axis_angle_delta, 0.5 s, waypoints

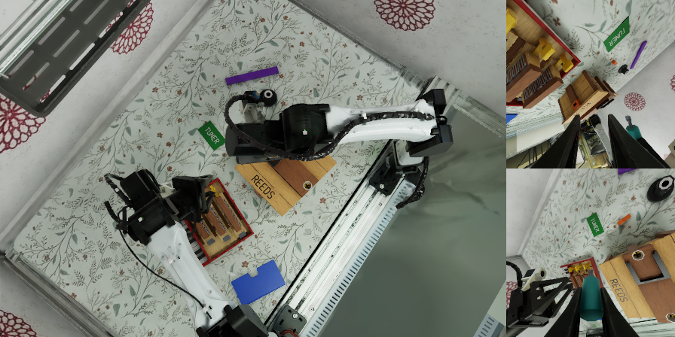R 348 -33 229, 41 14 -90, -62 -68 -39, 23. L 372 79 166, -10 -66 -75, 57 -66 50, 38. Camera 219 106 985, 11 -15 -98, -81 -59 0

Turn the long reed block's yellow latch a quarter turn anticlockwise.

right position: -1.8 -6.1 -4.0; rotation: -0.11 0.79 -0.60 28.4; gripper: 1.2
left position: -0.1 0.0 -3.0; rotation: 0.55 -0.38 -0.75 27.2; gripper: 3.1
